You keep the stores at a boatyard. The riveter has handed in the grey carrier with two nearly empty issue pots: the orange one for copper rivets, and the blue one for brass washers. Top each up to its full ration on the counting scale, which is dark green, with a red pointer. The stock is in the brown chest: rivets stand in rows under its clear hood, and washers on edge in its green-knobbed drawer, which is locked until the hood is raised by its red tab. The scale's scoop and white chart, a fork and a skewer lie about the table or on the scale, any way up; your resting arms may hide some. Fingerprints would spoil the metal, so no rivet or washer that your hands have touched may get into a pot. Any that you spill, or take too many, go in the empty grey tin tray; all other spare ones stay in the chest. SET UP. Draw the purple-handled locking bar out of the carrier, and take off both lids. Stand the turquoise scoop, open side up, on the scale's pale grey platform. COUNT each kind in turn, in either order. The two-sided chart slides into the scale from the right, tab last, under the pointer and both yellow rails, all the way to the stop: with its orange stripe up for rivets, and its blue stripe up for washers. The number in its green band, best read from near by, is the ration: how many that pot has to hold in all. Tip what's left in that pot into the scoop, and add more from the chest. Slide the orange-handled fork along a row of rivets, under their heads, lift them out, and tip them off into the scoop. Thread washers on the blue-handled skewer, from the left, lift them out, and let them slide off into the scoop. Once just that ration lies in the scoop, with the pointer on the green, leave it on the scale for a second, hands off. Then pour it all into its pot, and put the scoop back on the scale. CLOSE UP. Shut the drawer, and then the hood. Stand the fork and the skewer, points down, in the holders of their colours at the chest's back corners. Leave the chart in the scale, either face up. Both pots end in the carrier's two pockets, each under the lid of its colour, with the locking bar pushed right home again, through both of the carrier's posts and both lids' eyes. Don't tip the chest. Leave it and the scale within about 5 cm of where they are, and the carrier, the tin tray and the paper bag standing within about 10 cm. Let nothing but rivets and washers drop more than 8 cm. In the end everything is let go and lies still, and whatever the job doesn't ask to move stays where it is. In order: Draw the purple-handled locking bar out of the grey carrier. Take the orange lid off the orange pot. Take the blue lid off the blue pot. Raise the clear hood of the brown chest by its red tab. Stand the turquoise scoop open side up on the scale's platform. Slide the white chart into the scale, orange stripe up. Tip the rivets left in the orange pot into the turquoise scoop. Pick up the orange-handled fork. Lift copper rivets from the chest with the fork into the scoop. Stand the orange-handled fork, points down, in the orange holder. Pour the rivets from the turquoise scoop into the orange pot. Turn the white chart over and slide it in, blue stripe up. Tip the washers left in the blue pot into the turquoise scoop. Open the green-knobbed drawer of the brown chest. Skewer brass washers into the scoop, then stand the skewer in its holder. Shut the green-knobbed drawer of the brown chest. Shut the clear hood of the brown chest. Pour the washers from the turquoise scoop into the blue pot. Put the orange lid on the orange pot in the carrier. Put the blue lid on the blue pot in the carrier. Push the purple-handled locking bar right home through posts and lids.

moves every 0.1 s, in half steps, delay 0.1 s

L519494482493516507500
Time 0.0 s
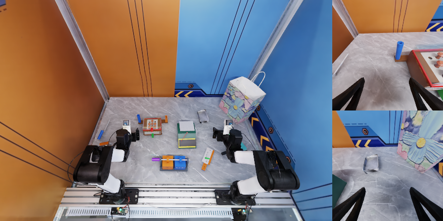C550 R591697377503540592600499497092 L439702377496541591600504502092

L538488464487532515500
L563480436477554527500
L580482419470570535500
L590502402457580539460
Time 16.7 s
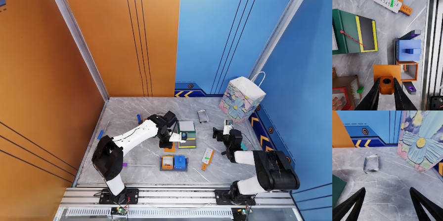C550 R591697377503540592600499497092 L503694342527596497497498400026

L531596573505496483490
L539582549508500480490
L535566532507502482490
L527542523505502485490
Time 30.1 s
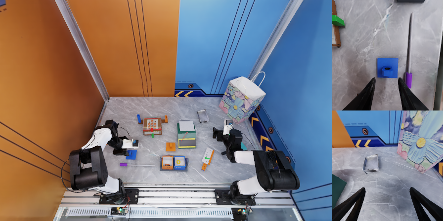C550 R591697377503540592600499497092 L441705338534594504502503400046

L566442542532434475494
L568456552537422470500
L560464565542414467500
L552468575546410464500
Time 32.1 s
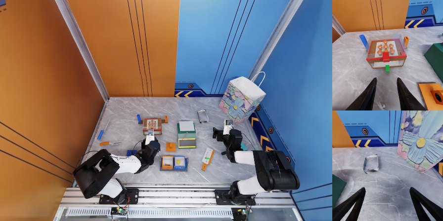C550 R591697377503540592600499497092 L476700359498541591600505499041

L498468513515492491500
L499482506507496496500
L500492502
hold
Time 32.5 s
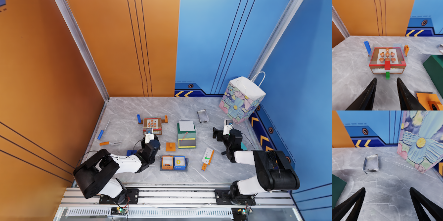C550 R591697377503540592600499497092 L476695362496535594600501504041

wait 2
L499506516
L498512533500500500500
L499520547
L500526551
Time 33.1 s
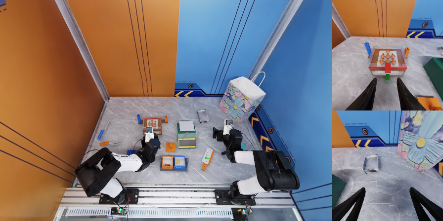C550 R591697377503540592600499497092 L476695364494534594600500506041

L504522548498506500500
L509516545500508500500
L508512529500508500500
L507510515498508502500
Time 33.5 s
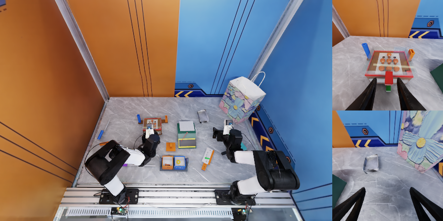C550 R591697377503540592600499497092 L475698372493534594600500508041

L505508505498508502500
L505510503496506503500
L503510504496506503500
L502512502496506503500
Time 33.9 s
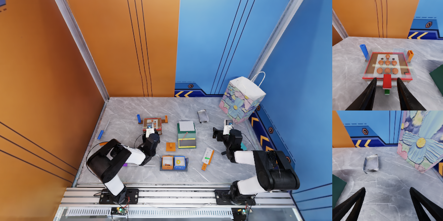C550 R591697377503540592600499497092 L476698373495533594600499506041

L500512502496504503500
L502510500
L500506498498502502472
L500502498500500500472
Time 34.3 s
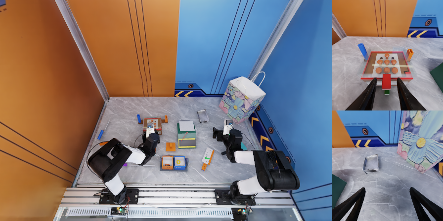C550 R591697377503540592600499497092 L476699373496534594600500504028

L498502498500500500485
hold
hold
hold
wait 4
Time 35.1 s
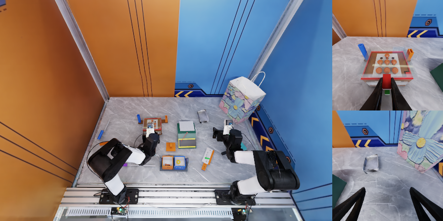C550 R591697377503540592600499497092 L476699373496534594600500504016

L498484502492500500500
L499466506484500499500
L499450515478500500500
L498440521474500501500
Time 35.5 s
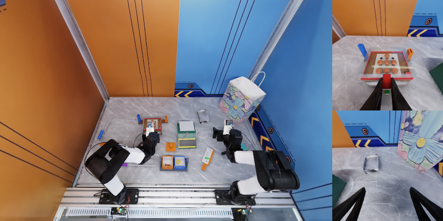C550 R591697377503540592600499497092 L476698373497538592600500504016

L500432529476500501500
L499426535478498500500
L500422543479498498500
L500422549481498496500
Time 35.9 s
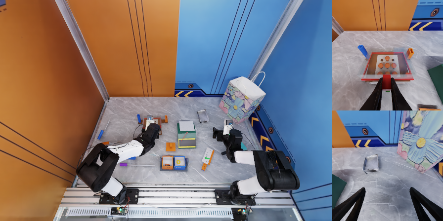C550 R591697377503540592600499497092 L476692376496553585600503503016

L499428555482498493500
L499442553479498496500
L499460547475500499500
L498468543471500500500
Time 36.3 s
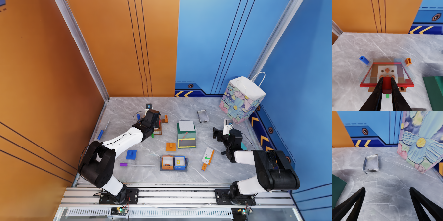C550 R591697377503540592600499497092 L475681385497560580600500504016

L500476543471500500500
L499480545471500500500
L499486545471500500500
L501490545471502500500
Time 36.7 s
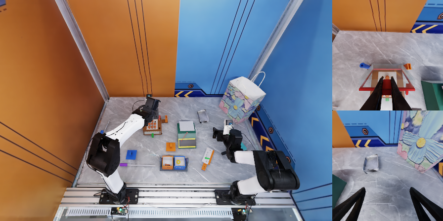C550 R591697377503540592600499497092 L475676394497570571600500504016

L500496541473502499500
L501500536474500501500
L502504528476500501500
L501506524478500500500
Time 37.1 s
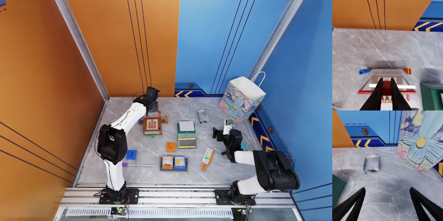C550 R591697377503540592600499497092 L475675403497579562600500504016

L502504510484500501500
L502504500490500500500
L503502493
L502502491
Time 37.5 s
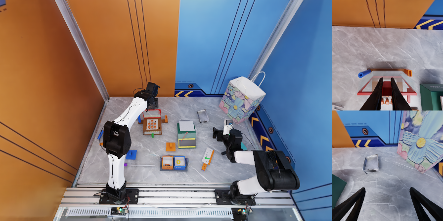C550 R591697377503540592600499497092 L475676406498582557600500504016

L502502491
L502502491
L502502491
L502502491
L501502494496500501521
L499502494496500501521
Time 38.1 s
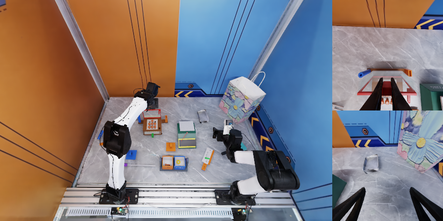C550 R591697377503540592600499497092 L475676406497583556600500504020

L499500496498500500512
hold
hold
L501496504
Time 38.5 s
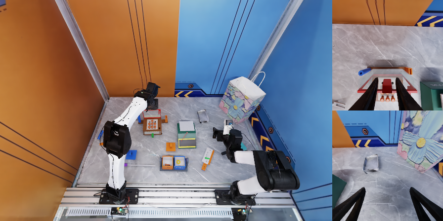C550 R591697377503540592600499497092 L474676405497584554600501504036

L501496504
L499496504
L499496504
L501498504
L501496504
L501498504
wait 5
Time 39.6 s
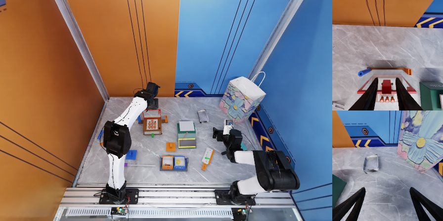C550 R591697377503540592600499497092 L475676406498583555600500504036

hold
R505506485491514508500 L503484485
R508510470483526516500 L505466473
R518514449471546526460 L505454464
R522518436462560534460 L502440459
R527526431453570538470 L495440466
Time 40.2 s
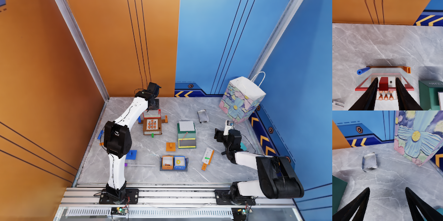C550 R591697373510547588599507485063 L476676404498584554600500503036

R530534425449576539490 L491446473
R527542413443580540495 L488458480
R523542403438580539500 L489468484
R522538396436580537500 L489470486
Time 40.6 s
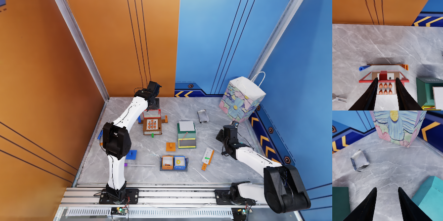C550 R593698366523567571586520453044 L477672402498584554600500503036

R521538390433580534500 L491470487
R519546380429578533500 L492472489
R515546373427576531500 L494478493
R509538384436564527500 L497488496
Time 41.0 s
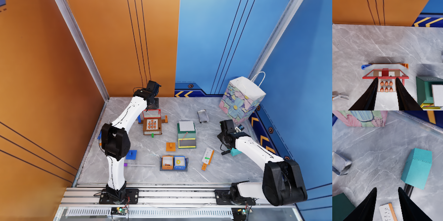C550 R594702354528589536555516418044 L476669400498583555600500504036

R506528397445554521500
R503516422462536514500 L500506502
R501508447473522507500 L500506502
R503502463482512504500 L500506502
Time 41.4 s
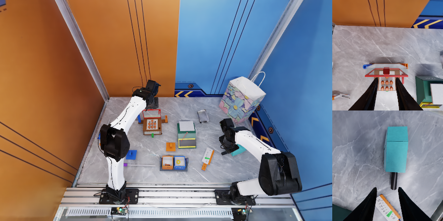C550 R594705345524596515537505407044 L475668400497583555600500504036

R503500475486508501500 L502506502
R504500479487504498500 L502506502
R506500480489504498500 L502506502
R505500483491502498500 L500506502
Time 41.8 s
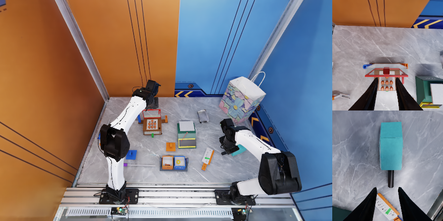C550 R594705343523597511534503406044 L475668400497583555600500504036

R505500487493502497500 L500506502
R502500491 L500506502
L502506502
L502506502
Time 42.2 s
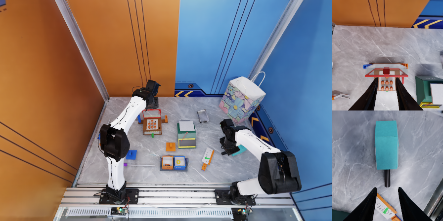C550 R595705341524597507533499406044 L475668400497583555600500504036

L500504502
L500504502
L500504502
L500504502
L502504502
L500504502
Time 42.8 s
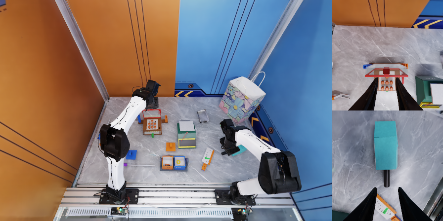C550 R595705341524597507533499405044 L475668400497583555600500504036

L500504502
L500504502
hold
hold
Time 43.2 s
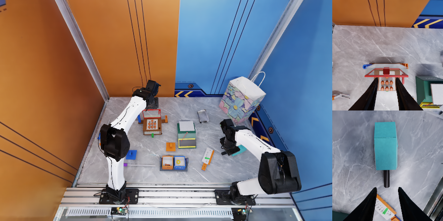C550 R595705341524597507533499405044 L475668400497583555600501504036

hold
hold
R503512504502498502500
R503526505
R503538504501498504500
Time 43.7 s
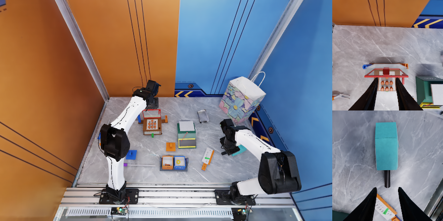C550 R595705342524597508533500405044 L475668400497583555600501504036

R505548497
R505546497499496504500
R502544500501494506500
R502542502501494506500
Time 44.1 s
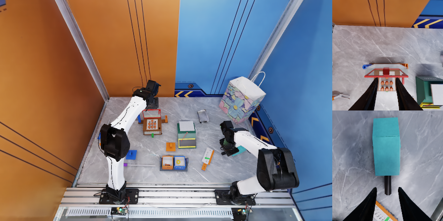C550 R596711342524597508532500405044 L475668400497583555600500504036

R500542502501496506500
R500540502501496504500
R500540500499496504500
R498528498499496504500
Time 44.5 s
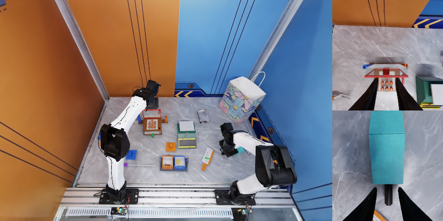C550 R598717343524597509532501405044 L475668400497583555600500504036

R497518496499496504500
R495510495499496504500
R496510491499496504500
R496510489497496505500
